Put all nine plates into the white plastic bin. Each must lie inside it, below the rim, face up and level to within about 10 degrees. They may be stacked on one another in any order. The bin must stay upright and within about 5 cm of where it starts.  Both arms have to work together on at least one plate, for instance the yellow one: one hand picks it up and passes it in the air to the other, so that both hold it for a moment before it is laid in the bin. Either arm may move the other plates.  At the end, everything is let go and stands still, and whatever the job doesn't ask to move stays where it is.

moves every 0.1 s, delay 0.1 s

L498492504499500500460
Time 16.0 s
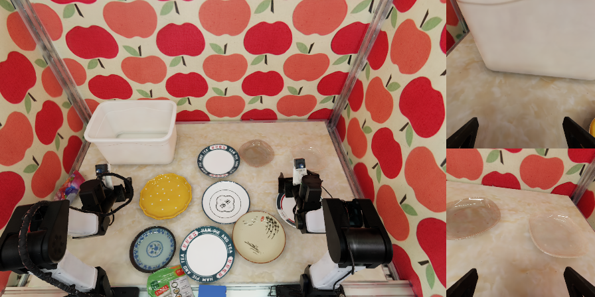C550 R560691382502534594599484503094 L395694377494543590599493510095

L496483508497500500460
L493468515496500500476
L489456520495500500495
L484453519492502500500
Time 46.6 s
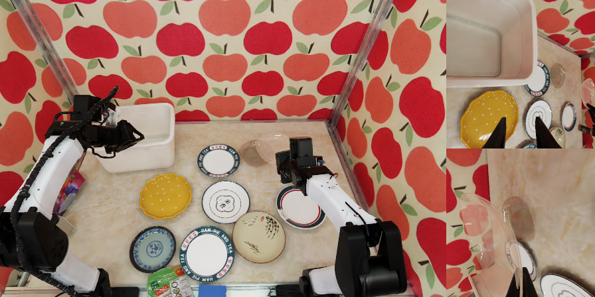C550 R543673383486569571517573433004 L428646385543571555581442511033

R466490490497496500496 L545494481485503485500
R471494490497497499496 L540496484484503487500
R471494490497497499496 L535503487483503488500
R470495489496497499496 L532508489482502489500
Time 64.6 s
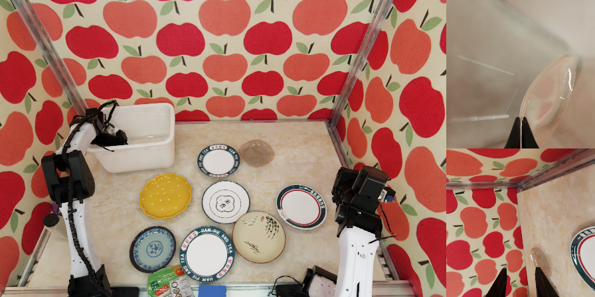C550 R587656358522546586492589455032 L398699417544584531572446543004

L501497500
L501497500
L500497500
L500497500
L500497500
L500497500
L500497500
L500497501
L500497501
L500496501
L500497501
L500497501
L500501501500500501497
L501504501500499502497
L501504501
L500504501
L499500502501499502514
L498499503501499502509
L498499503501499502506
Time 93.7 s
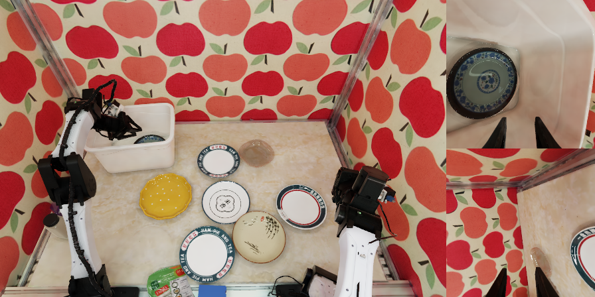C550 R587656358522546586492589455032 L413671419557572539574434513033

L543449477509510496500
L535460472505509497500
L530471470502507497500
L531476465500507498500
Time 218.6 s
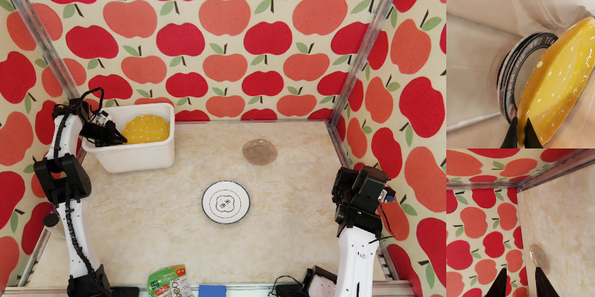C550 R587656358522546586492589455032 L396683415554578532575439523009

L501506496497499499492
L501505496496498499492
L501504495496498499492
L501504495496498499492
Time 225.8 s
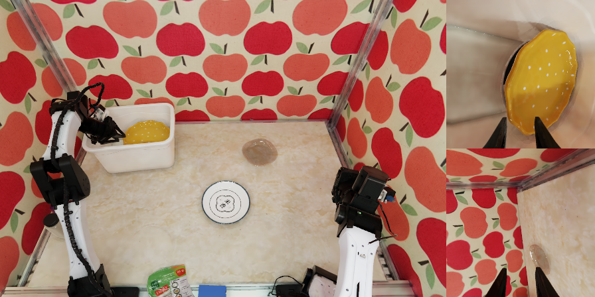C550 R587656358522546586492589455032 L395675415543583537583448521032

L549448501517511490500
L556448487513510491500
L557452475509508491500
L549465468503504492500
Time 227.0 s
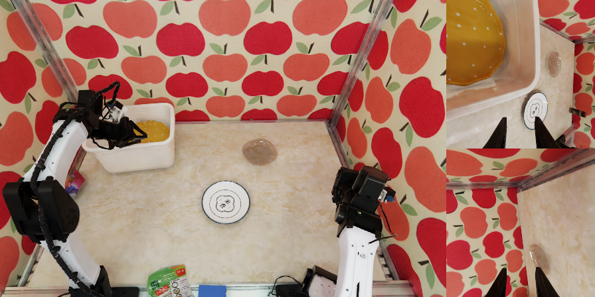C550 R587656358522546586492589455032 L427653392557571541576436506032

L523511481498497495500
L527519475495497495500
L522512484497497496500
L520511486498497496500
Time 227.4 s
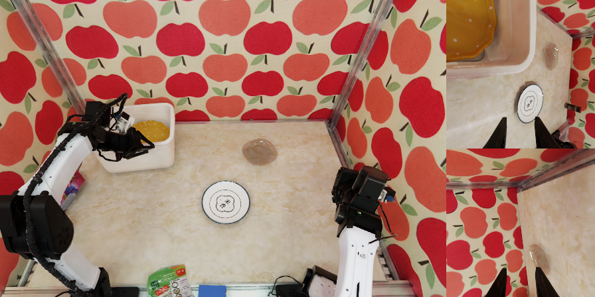C550 R587656358522546586492589455032 L434657383559571539574433509032

L520515485498496496500
L524522477496496496500
L520516484497497497500
L519514487498497496500
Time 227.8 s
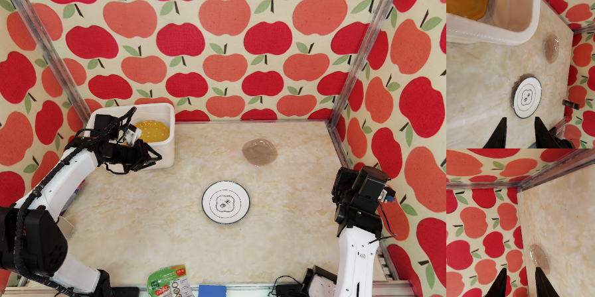C550 R587656358522546586492589455032 L441662374561570537572432512032

L520516487499496496500
L524523479497496496500
L520517485497497497500
L519515488498496496500
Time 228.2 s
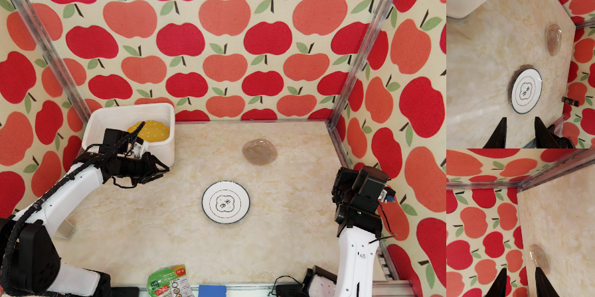C550 R587656358522546586492589455032 L447668366562570535570430515032

L520518487498496496500
L524525479496496496500
L519518486497496496500
L519517489497495496500
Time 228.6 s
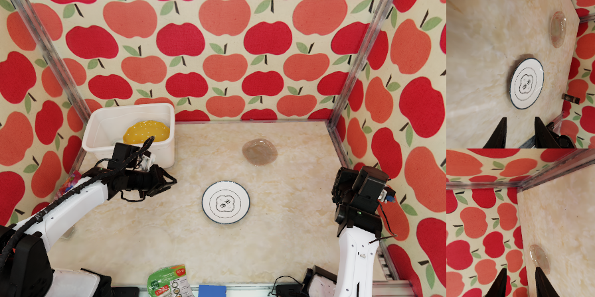C550 R587656358522546586492589455032 L453675359563570534568429518032

L520519489498495496500
L525525482496496496500
L526528481495496495500
L524526486496494495500
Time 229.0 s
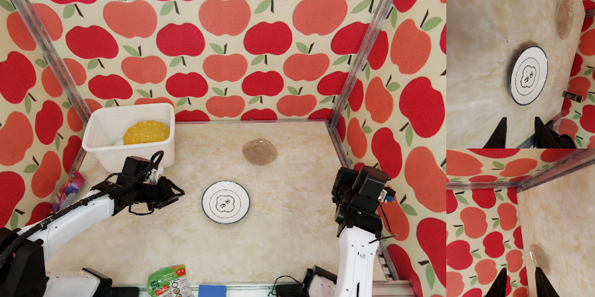C550 R587656358522546586492589455032 L460683351565570531566428523032

L520522491497494495500
L517519498498494495500
L514517503498495496500
L513519505497496497500
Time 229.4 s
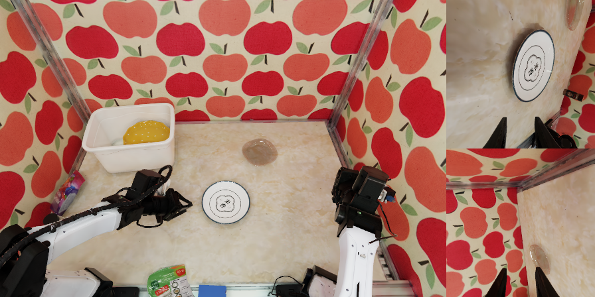C550 R587656358522546586492589455032 L465689347567568530563427526032

L511519503497497497500
L508515502497497498500
L507514502498498499500
L507513503
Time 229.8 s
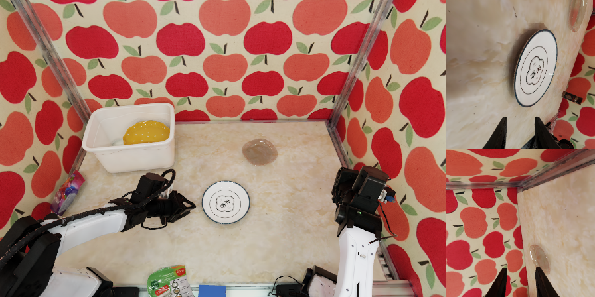C550 R587656358522546586492589455032 L467693347568567531560426529032

L506516502
L505517501
L505517501
L505515501
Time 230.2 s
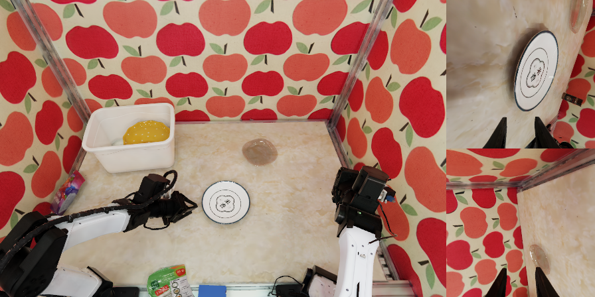C550 R587656358522546586492589455032 L468695348568567531560425529032

L504513500
L503511499
L503510498
L502510498
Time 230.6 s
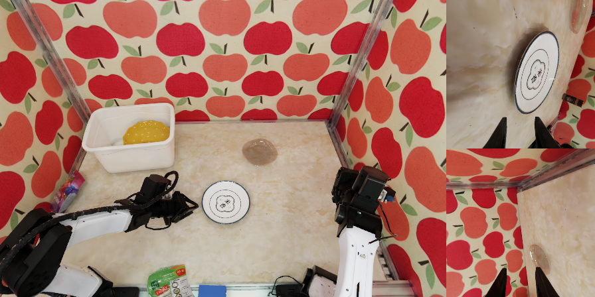C550 R587656358522546586492589455032 L469696349568566532560425528032

L502511498
L501509498
L500506499
hold
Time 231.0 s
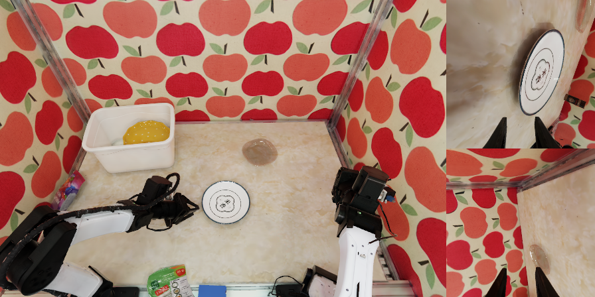C550 R587656358522546586492589455032 L469698348567567531560426530032

hold
hold
hold
hold
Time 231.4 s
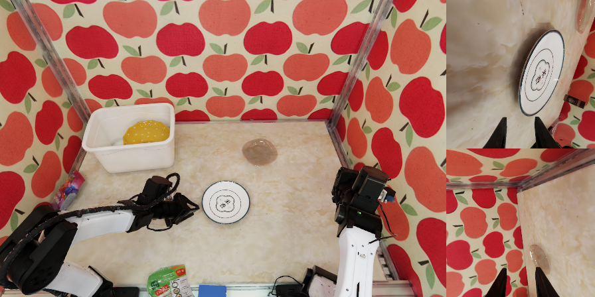C550 R587656358522546586492589455032 L469698348567567531560426530032

L503504502
L507508504
L511511505
L514509507
L516506511502499498500
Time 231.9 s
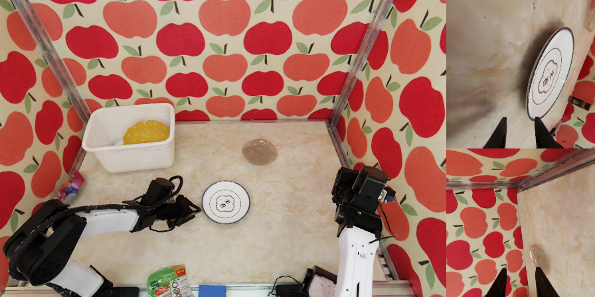C550 R587656358522546586492589455032 L471703348566569529561428532032

L517504514503499498500
L518500515504499497500
L518498515504499497500
L516500512502499498491
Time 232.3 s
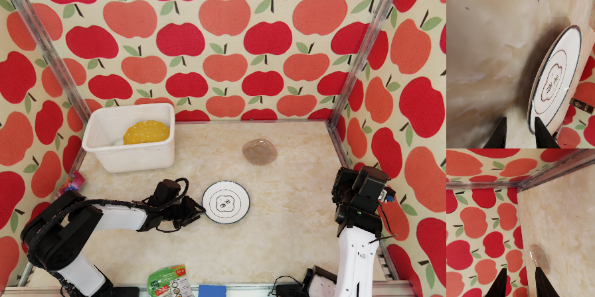C550 R587656358522546586492589455032 L475706350567568529561427531032

L515502512501499500491
L514503511501499500488
L514503510500499500493
L510504507500499500491
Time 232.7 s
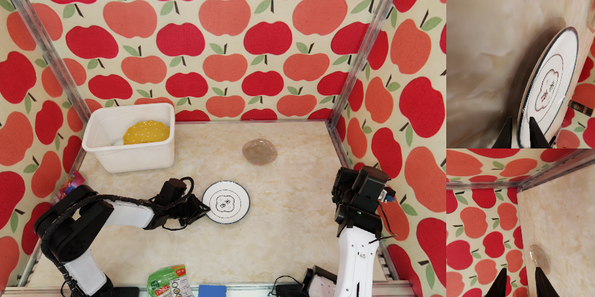C550 R587656358522546586492589455032 L479707353568567530560426530019

L507505506500499501495
L503506504500499501494
L502506503
L501506502
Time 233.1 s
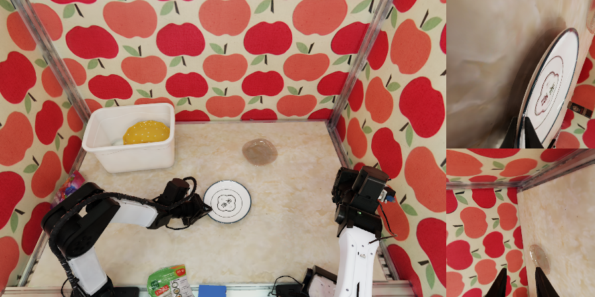C550 R587656358522546586492589455032 L482708354568566531559425530010

L499507501
L498506500498499502491
L498505500498499502491
L495501498497499503494
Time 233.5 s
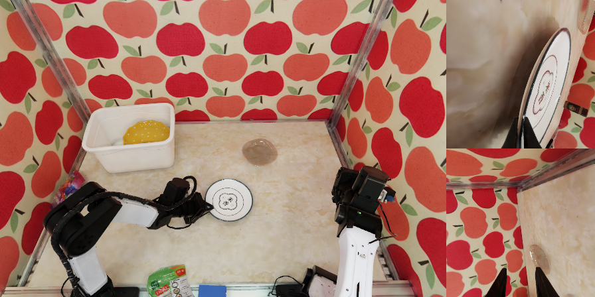C550 R587656358522546586492589455032 L483707355570563533557422527007

L493496495496499503494
L493482496497499500494
L494470496498499498495
L495463496499500496495
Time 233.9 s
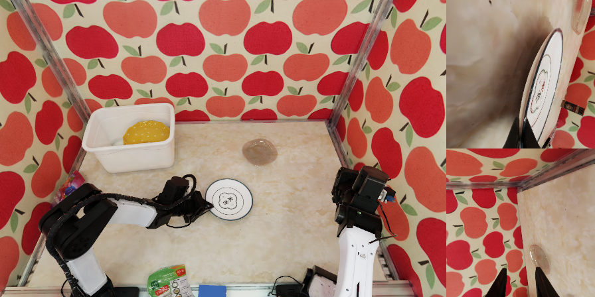C550 R587656358522546586492589455032 L483704355570563533556422528006

L499455499502501493496
L502458503504501492496
L505464506505501492496
L507472506505502493496
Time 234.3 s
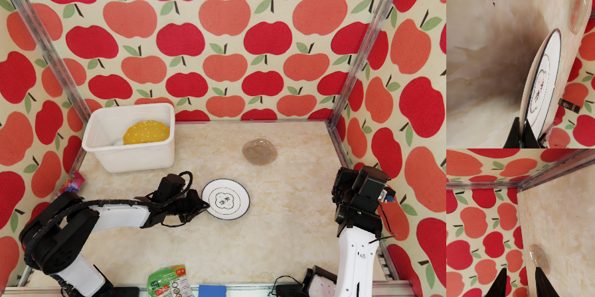C550 R587656358522546586492589455032 L480699353569564533557423531005

L508475506505502493496
L509473507505502493496
L509472508506502492496
L509473508506502493496
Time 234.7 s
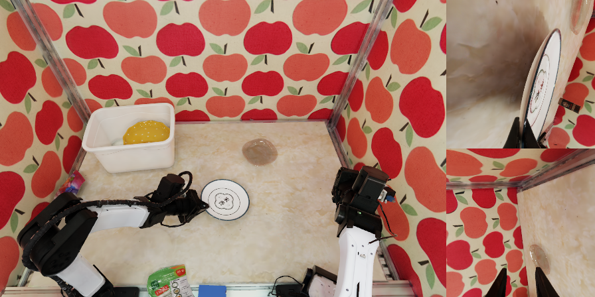C550 R587656358522546586492589455032 L480698352569565532557424531005

L508478507505502494496
L506485506504501496496
L503493503503501498496
L501498501
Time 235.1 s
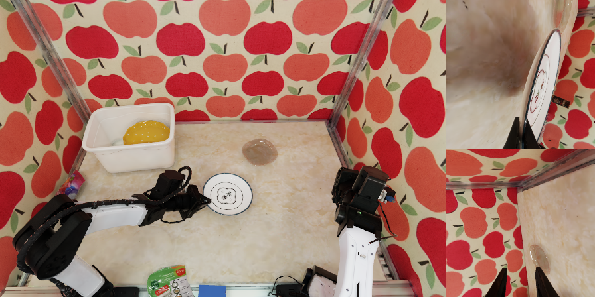C550 R587656358522546586492589455032 L482693354573559533553420527005

hold
hold
hold
hold
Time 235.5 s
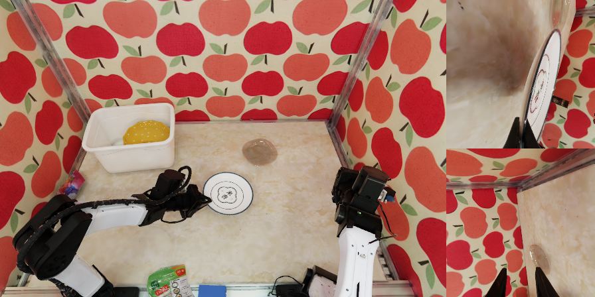C550 R587656358522546586492589455032 L482692354574559534552419527005

hold
L493494504500499500496
L487487507
L479477512501498499496
L474471514
L469465515501500500496
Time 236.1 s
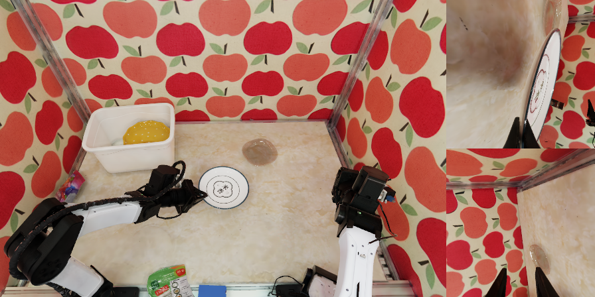C550 R587656358522546586492589455032 L477686358574556538550417526005

L464463515500500500496
L461463515499501500496
L460465514498501500496
L461468514497502500496
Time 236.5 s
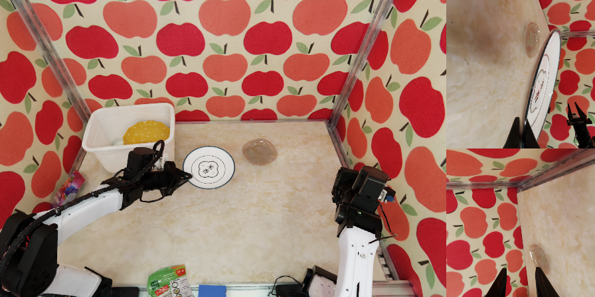C550 R587656358522546586492589455032 L464671367573551545546414523005

L461470513497503500496
L465477512496504500496
L470485511495504500496
L475494511494505499496
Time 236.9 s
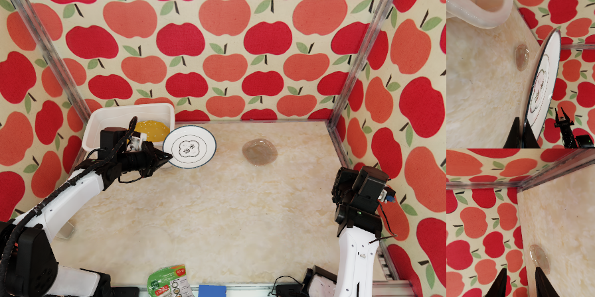C550 R587656358522546586492589455032 L448654377572548551545413519005

L475503512492504499496
L473505515491503499496
L473503517492503499496
L473504518492503499496
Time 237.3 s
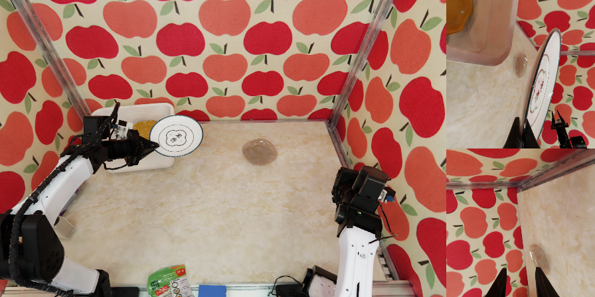C550 R587656358522546586492589455032 L437651385571548552545413520005

L473506518492503499496
L473508517491502499496
L473510518491502499496
L473511518490501499496
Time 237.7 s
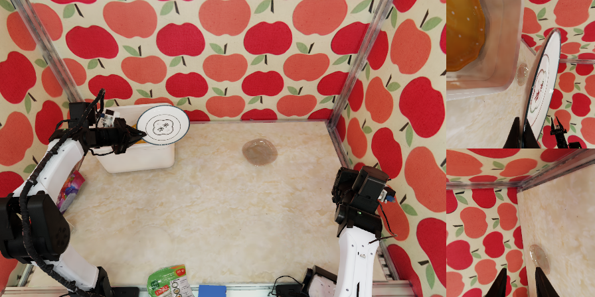C550 R587656358522546586492589455032 L427648393569550553546414521005

L475513517490501499496
L475515517489501500496
L475517518488501500496
L482517512488502499496
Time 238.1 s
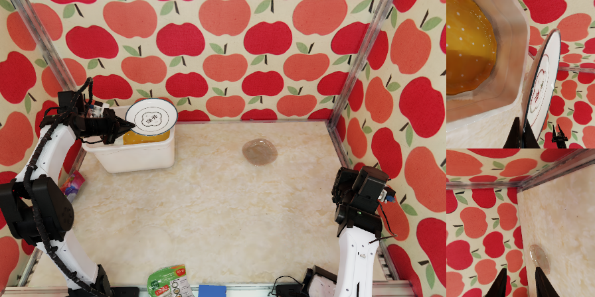C550 R587656358522546586492589455032 L416647402566552554548416524005

L483521510487501500496
L483524510486501501496
L483525512486501502496
L483528511485500503496
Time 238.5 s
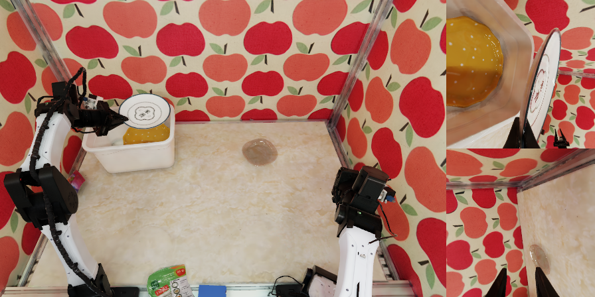C550 R587656358522546586492589455032 L408646411563556554551418525005

L487531503484500503496
L492530499484500502496
L496533495487503501496
L498536494490506500496
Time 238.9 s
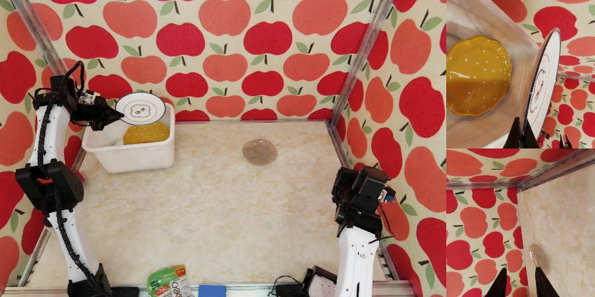C550 R587656358522546586492589455032 L404648415560561552555421528005

L498545494493509499496
L497552497496512499496
L499558498496513498496
L501559499496513496496
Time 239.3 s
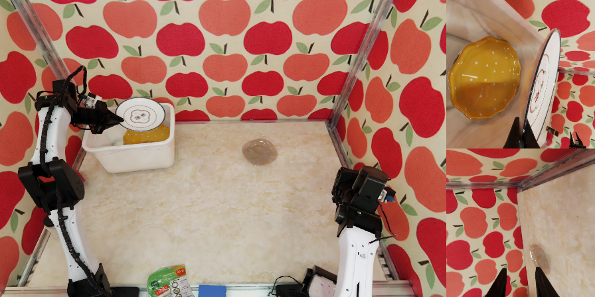C550 R587656358522546586492589455032 L401655415561563548560424524005

L504553498495512495496
L506545496494509495496
L507538495493507494496
L508533494493505494496
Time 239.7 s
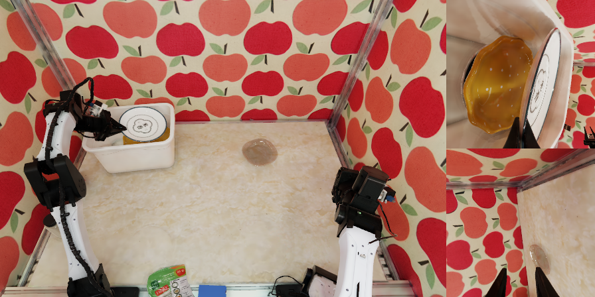C550 R587656358522546586492589455032 L400667417563564543564425517005

L508532493492504493496
L508530492491503493496
L508529492490502493496
L508529491489501493496
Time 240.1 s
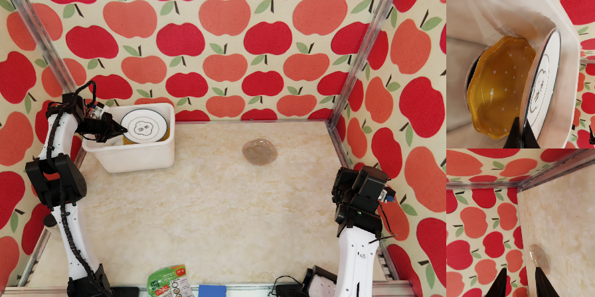C550 R587656358522546586492589455032 L400670417564564543565425515005

L509531491488501493496
L509533490488501493496
L509532491488500493496
L508529490488500493496
